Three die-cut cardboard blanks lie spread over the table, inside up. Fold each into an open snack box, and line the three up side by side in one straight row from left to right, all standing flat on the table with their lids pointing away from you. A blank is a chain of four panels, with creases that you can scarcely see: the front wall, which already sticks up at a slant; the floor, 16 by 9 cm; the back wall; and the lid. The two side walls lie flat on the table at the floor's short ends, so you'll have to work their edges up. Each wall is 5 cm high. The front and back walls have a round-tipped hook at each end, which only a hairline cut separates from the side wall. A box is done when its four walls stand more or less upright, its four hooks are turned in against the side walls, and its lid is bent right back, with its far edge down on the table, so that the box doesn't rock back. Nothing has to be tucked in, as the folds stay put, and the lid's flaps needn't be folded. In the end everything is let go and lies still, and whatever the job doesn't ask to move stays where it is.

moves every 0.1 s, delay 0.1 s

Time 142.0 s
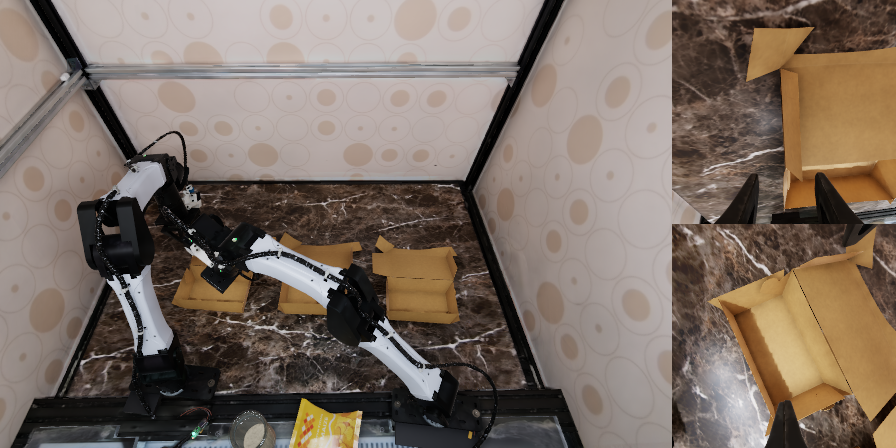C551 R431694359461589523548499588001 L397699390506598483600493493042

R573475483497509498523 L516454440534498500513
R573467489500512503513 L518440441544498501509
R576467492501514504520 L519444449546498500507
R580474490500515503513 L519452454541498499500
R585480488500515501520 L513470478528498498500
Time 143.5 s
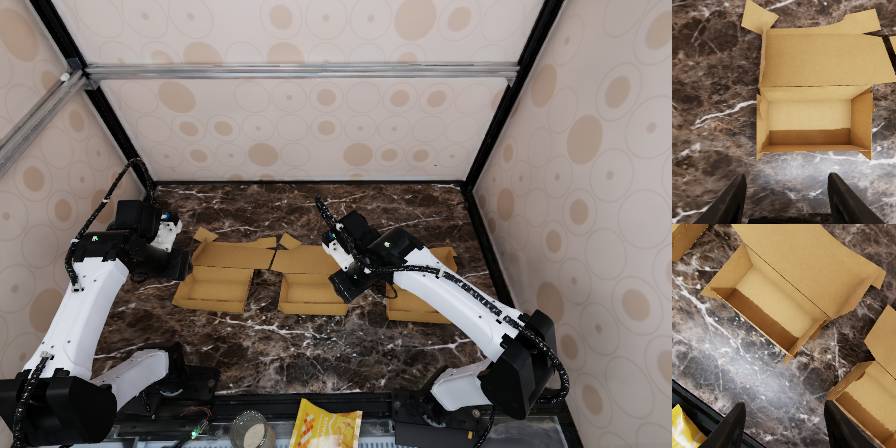C551 R509681345479594526577500563059 L406680357503593536600499494059

R506505493
R505504494
R504501496
R502498498
R501497499
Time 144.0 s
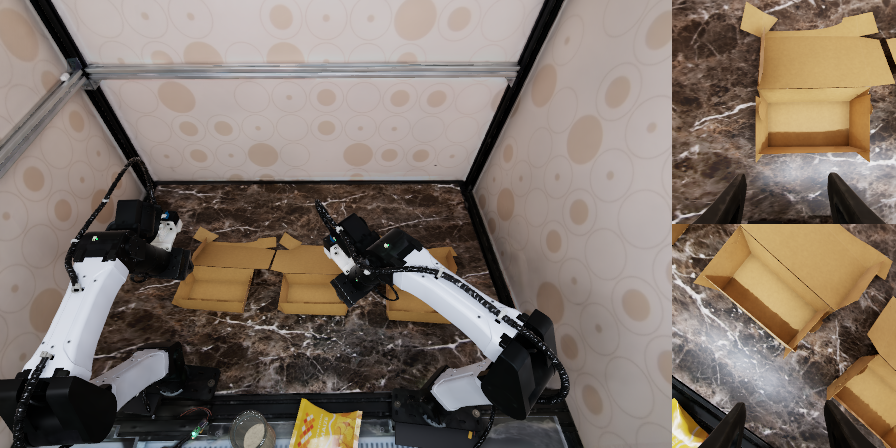C551 R510682343481595523577499564059 L406680357503593537600499494059

hold
hold
hold
hold
R479507503501497501488 L494509522493500499493
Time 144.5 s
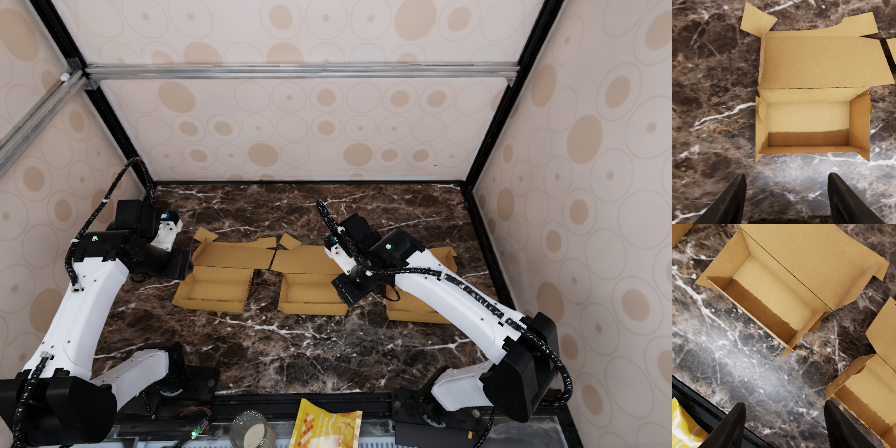C551 R511682343481595524577499564059 L406680357503593537600499494059

R459513506501494502488 L489516546486499499493
R437520511502491503480 L482523574479499498489
R426522517502492505486 L480524590478499498493
R415518523505492508480 L479520587481499498494
R408515525506492510486 L481513577484500499500
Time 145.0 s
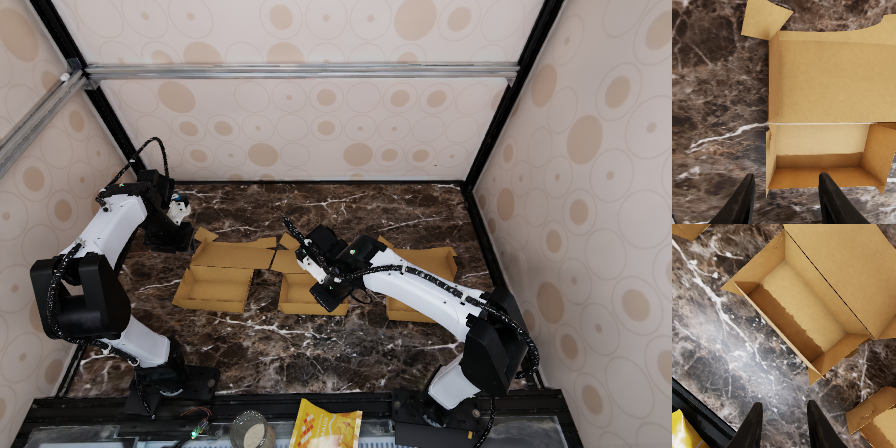C551 R495690343480596520567499574031 L400690380506599510600495497046

R403514525507491511481 L489505541488500499500
R403514524506490510488 L495502509491501499500
R408510522506490510486 L500498485492501500500
R412506520505490509492 L500495486494500500500
R421515517505490508500 L499495491497500500500
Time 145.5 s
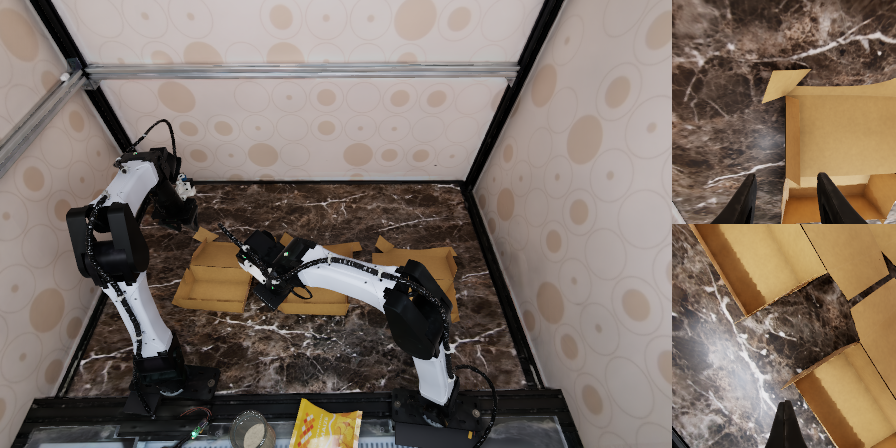C551 R460698349470593521556499583000 L397694397507600500600493498044

R427527514504491507500 L499495494
R453526508502493504500 L498495496
R473517506501496503500 L498495498
R486503504501498504500 L498495500
R487495506501499505500 L499496501
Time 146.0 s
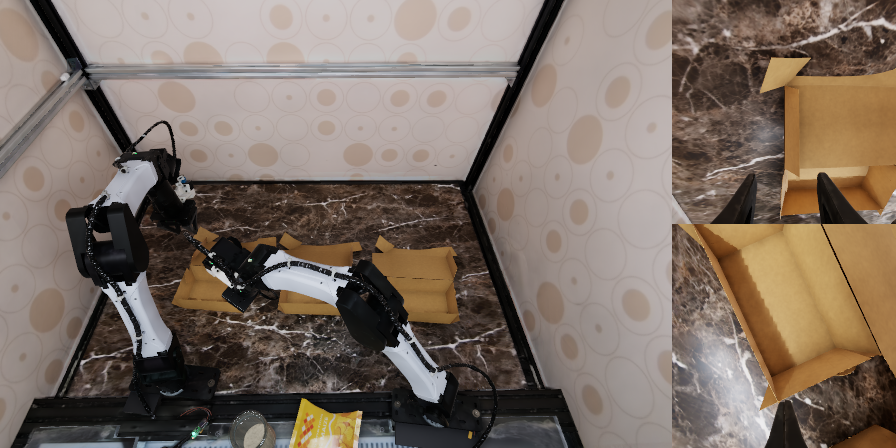C551 R441707352466592521548498588000 L397693395507600497600493498044

R488495505501499505500 L499497501
R489496505501500504500 L500498501
R491499504500500503500 L500498500
R495502503
R498505501
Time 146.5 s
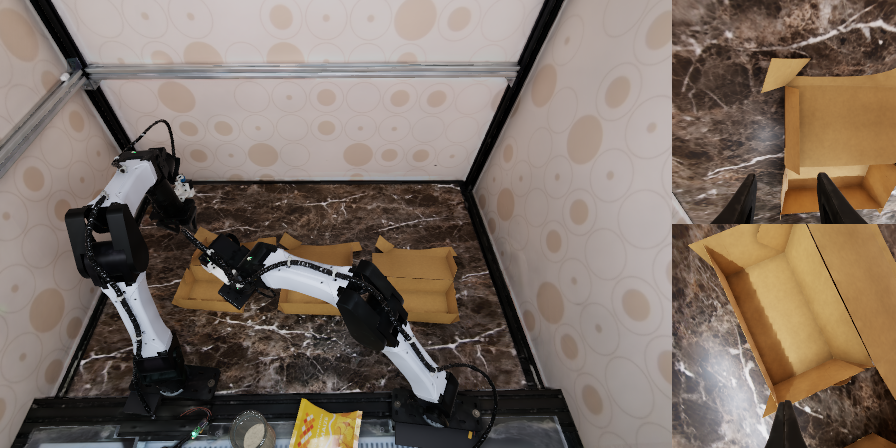C551 R438704353462590523548498588000 L396692395507600498600493498044

R500506500
R501504500
hold
hold
hold
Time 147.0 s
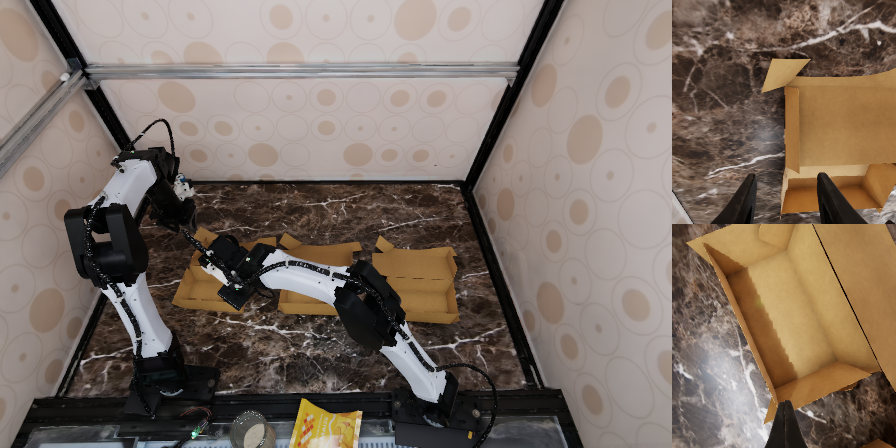C551 R438706353462590522547499588000 L396692395507600498600493498044

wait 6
R488501507 L502511500
R476503514 L504521500
R469509518 L505528500
R475519515498500497500 L504527503
R485528508497500495500 L504525506
R490531505497500495500 L503524507
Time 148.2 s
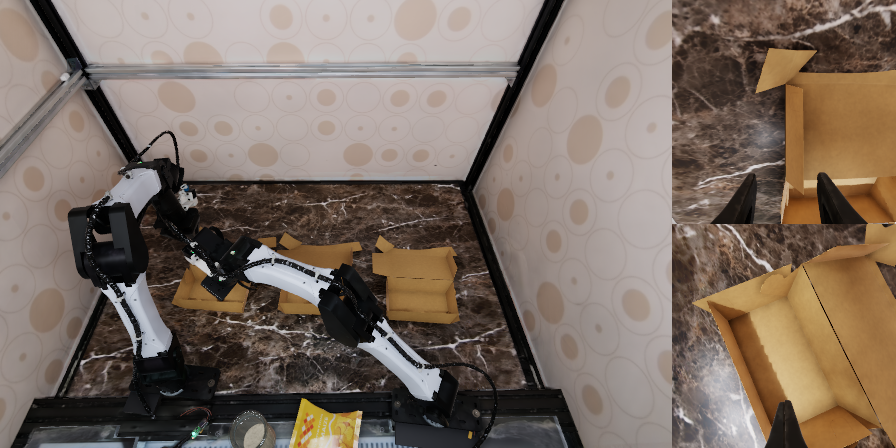C551 R425706360458587524547499588000 L397701393507600496600493498044

R494535502497500495500 L500525507502499500488
R494537503498500496500 L498526506501499500488
R495537503498500497500 L497523506501499500482
R494535504498500497500 L495523505500499500487
R495527503 L497519503499500500482
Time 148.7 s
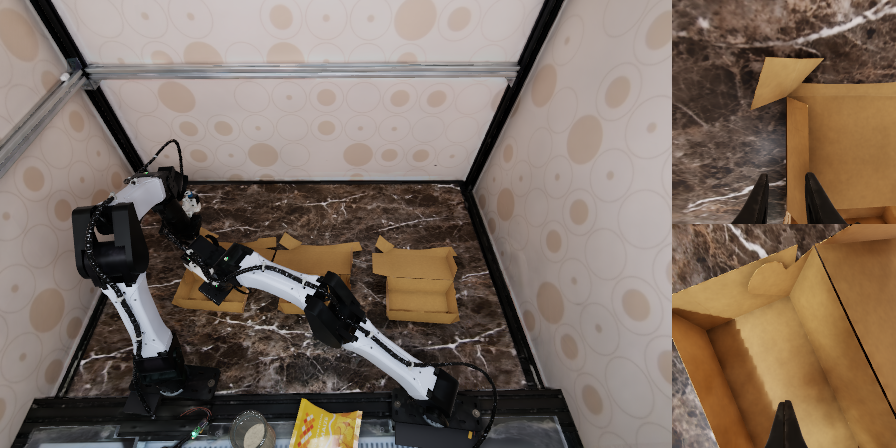C551 R421718362461589522547499588000 L397707394507600499600493498023

R497521501 L497517502498500500488
R503517498 L497515501497500500486
R502516498 L497513500497500500492
R502517498 L498511499497500500500
R502516498 L498511499497500500500
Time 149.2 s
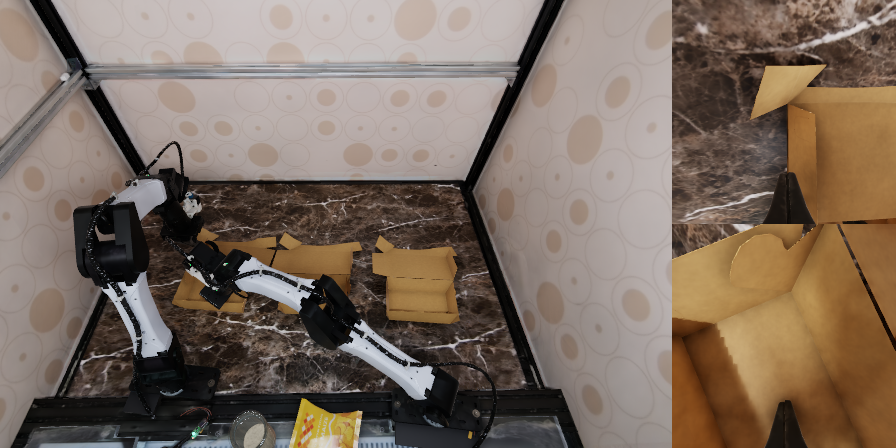C551 R420725363462590522547499588000 L397709395507600500600493498000

R502521499 L498509498497500500500
R502526499 L499505498
R502530500 L500501497498501500500
R502533500 L500500495497501500500
R502534501 L500499492496502500500
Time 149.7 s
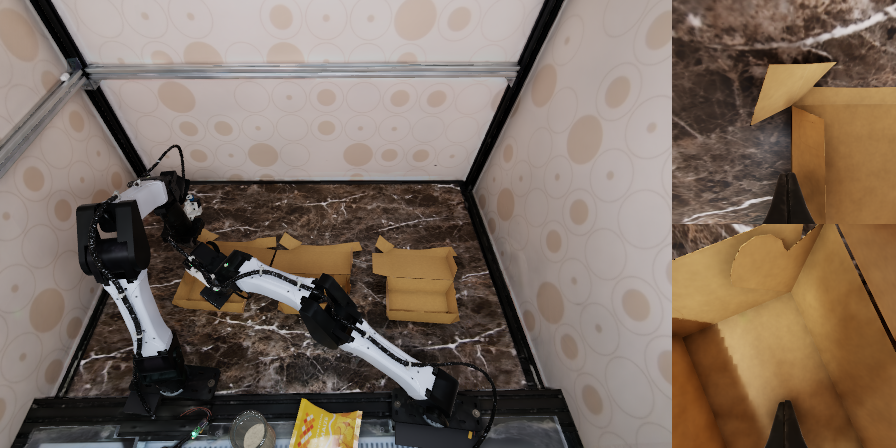C551 R420725363461589522547499588000 L396711394506600498600493498000

R502534502 L501499489495503500500
R502534503 L501498487495503500500
R502534504 L501498486494503500500
R502534504 L501498486495503500500
R502534505 L501497486495502500500
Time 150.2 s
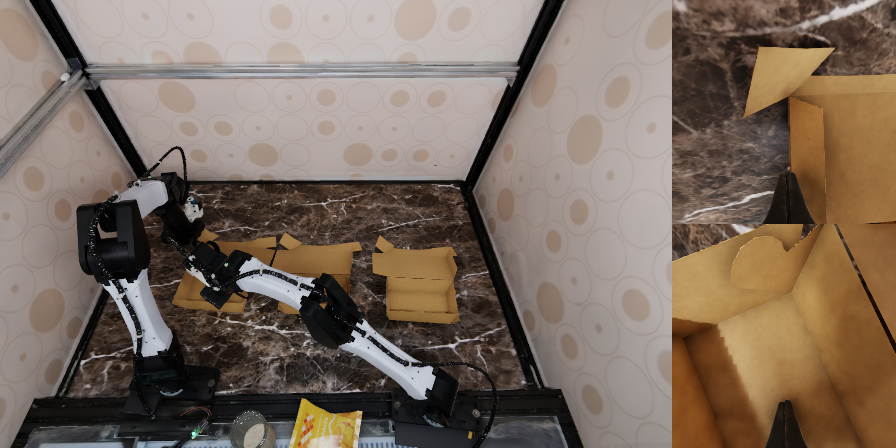C551 R419725363460589522547499588000 L397712392507600494600493495000

R502534505 L501498489496502500500
R503535504 L501497491497501500500
R504534504 L501497492
R504534504 L501497493
R504534504 L501497493
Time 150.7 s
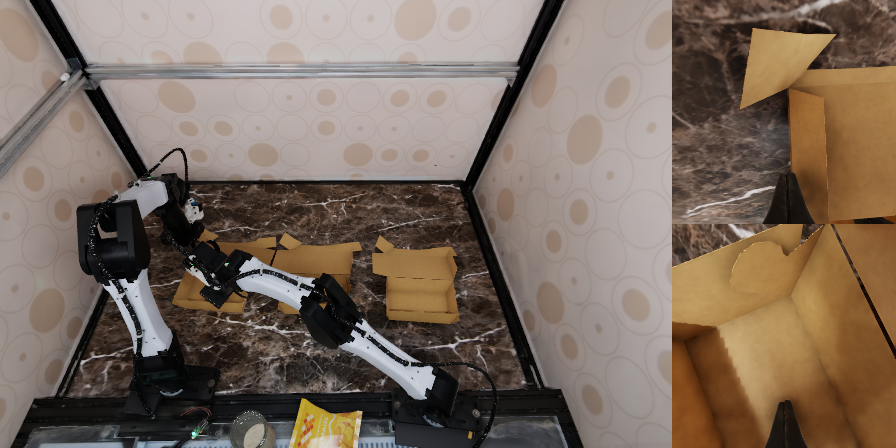C551 R419725363459589522547500588000 L396712391506599492600493493000

R504534504 L501497494
R504534504 L501497496
R504534504500500497500 L501496498
R504535504500500497500 L500496500
R504534504500500497500 L500496502
